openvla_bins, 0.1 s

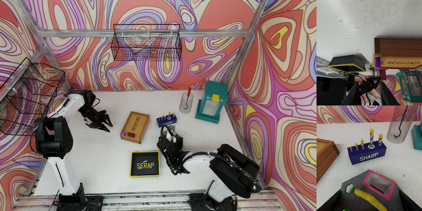R 63 171 881, 0 -41 91, 100 2 1, 79. L -268 121 863, 56 65 51, 28 -73 62, 29. Camera 874, 0 -64 -77

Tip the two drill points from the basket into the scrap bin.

128 130 130 127 128 128 109 128 128 128 128 128 128 84
